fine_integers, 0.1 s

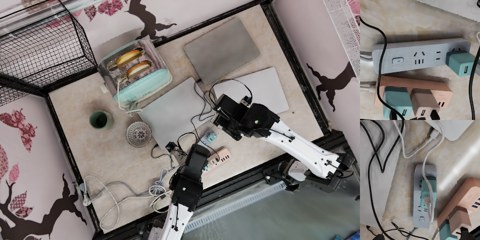R 291 -96 180, -1 16 -99, -86 -51 -8, 63. L 221 51 161, 12 -26 -96, 43 -85 29, 0. Camera 327 70 959, 7 -3 -100, -39 -92 0
29084,-9634,17983,-26147,14767,1256,6297,22087,5118,16112,27739,6620,873,0

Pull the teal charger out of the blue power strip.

28024,-8671,17482,-25918,15518,2383,6178,22014,5169,16004,27778,6616,843,0
